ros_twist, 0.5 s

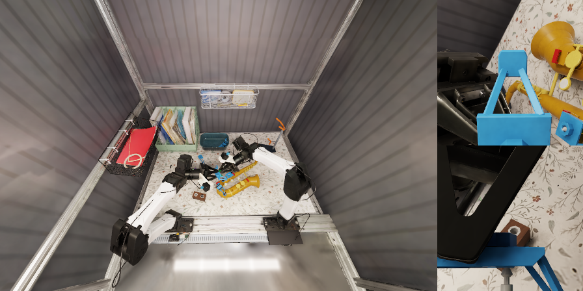R 241 37 217, -36 82 -45, 93 35 -10, 12. L 207 73 242, 16 -93 -32, -45 22 -87, 31. Camera -125 54 897, 63 0 -77, -1 -100 -1

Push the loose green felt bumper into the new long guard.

right_twist: {linear: {x: -0.002, y: 0.003, z: 0.003}, angular: {x: 0.00, y: 0.00, z: 0.00}}
right_gripper: {position: 0.000}
left_twist: {linear: {x: 0.000, y: 0.000, z: 0.000}, angular: {x: 0.00, y: 0.00, z: 0.00}}
left_gripper: {position: 0.000}
